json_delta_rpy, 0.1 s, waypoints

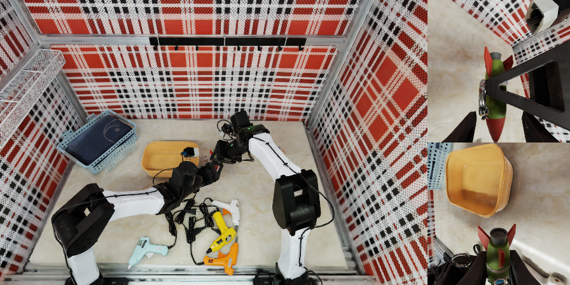R 411 -84 156, 16 59 -79, 16 -81 -57, 24. L 372 -81 150, 70 -63 -34, -19 -62 76, 51. Camera -116 -71 894, 64 -1 -77, 0 -100 1

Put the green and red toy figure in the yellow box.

{"right": {"position": {"x": 0.7, "y": 0.2, "z": 0.4}, "rotation": {"roll": -0.7, "pitch": -0.2, "yaw": 0.6}, "grip": 0.00}, "left": {"position": {"x": 4.4, "y": 2.8, "z": -0.5}, "rotation": {"roll": 0.5, "pitch": -0.6, "yaw": 1.2}, "grip": 0.58}}
